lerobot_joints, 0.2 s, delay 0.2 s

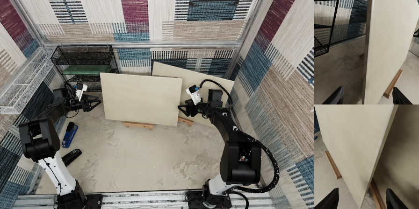R joints -4 89 65 -16 -46 -19, 420 -216 214, 58 68 -45, 68 -71 -21, 66. L joints 16 115 85 -16 73 23, 487 275 192, 45 -87 -21, -78 -50 38, 64. Camera -114 -63 879, 63 -1 -78, -2 -100 -1
{"right_j1.pos": -4.0, "right_j2.pos": 88.9, "right_j3.pos": 65.3, "right_j4.pos": -16.4, "right_j5.pos": -46.4, "right_j6.pos": -19.2, "right_grip.pos": 70, "left_j1.pos": 16.0, "left_j2.pos": 115.1, "left_j3.pos": 84.7, "left_j4.pos": -15.5, "left_j5.pos": 73.5, "left_j6.pos": 22.6, "left_grip.pos": 68}

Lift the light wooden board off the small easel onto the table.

{"right_j1.pos": 0.6, "right_j2.pos": 94.9, "right_j3.pos": 66.2, "right_j4.pos": -8.1, "right_j5.pos": -42.2, "right_j6.pos": -15.2, "right_grip.pos": 57, "left_j1.pos": 10.5, "left_j2.pos": 115.5, "left_j3.pos": 80.7, "left_j4.pos": 0.4, "left_j5.pos": 68.7, "left_j6.pos": 11.3, "left_grip.pos": 56}
